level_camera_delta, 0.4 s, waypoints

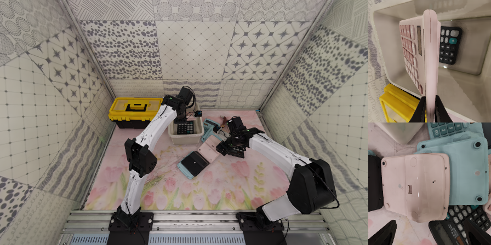R 231 691 398, -19 92 34, 72 -10 68, 91. L -17 592 523, 3 87 49, 3 49 -87, 13. Camera 799, 0 77 63, 100 0 0

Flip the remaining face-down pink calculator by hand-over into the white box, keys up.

R501504498499500500501 L498501504501498502487
